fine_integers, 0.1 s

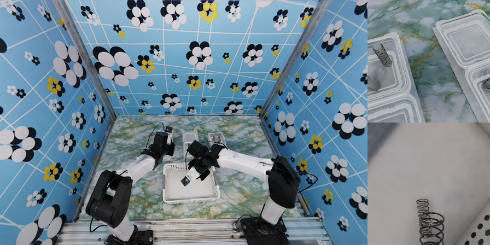R 240 -1 102, 2 33 -94, 77 59 23, 15. L 425 106 129, 70 -32 -64, -41 -91 1, 29. Camera -74 84 878, 66 -7 -75, -10 -99 1
23959,-134,10222,-12792,-26913,-4779,1507,42518,10595,12875,26290,-5528,12310,2942

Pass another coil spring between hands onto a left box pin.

26973,165,13878,-12186,-25538,-6692,0,41060,9144,14964,23358,-7681,14369,3524
